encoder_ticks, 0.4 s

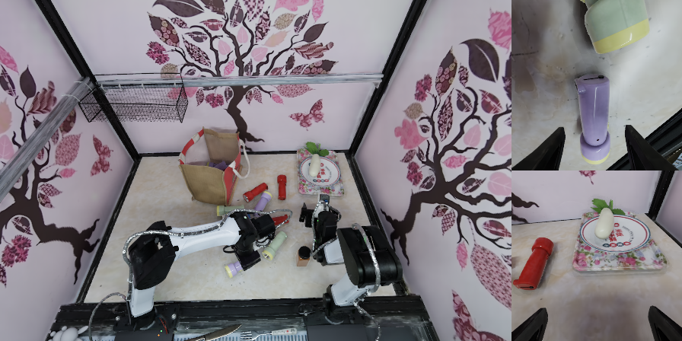R joints 4 92 13 59 9 5, 360 -307 89, 94 -9 -34, -10 -99 -3, 93. L joints -63 114 85 -62 1 -1, 171 -17 65, -1 2 -100, -87 -49 0, 60. Camera -128 -59 913, 64 0 -77, -2 -100 -1
2089,3093,2195,2721,2147,2108,93,1333,3349,3011,1345,2060,2039,60

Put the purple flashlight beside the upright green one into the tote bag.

2089,3093,2195,2721,2147,2108,93,1333,3389,2944,1463,2061,2033,59
